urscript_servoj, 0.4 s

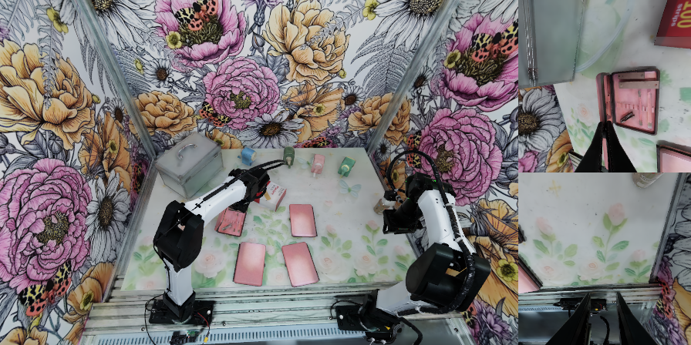R joints -20 88 78 -81 0 -21, 242 -394 154, -1 0 -100, 0 -100 0, 33. L joints -34 107 88 -67 -33 -14, 353 180 127, 34 42 -84, -21 -84 -51, 6. Camera -130 66 885, 64 0 -76, 3 -100 2
servoj([-0.3477, 1.5279, 1.3693, -1.4089, 0.0002, -0.3694]) # right
rq_move(165) # right
servoj([-0.5864, 1.8698, 1.5389, -1.1659, -0.5675, -0.2521]) # left
rq_move(239) # left

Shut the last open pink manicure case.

rq_move(168) # right
servoj([-0.5919, 1.9078, 1.5055, -1.1318, -0.6647, -0.2780]) # left
rq_move(156) # left
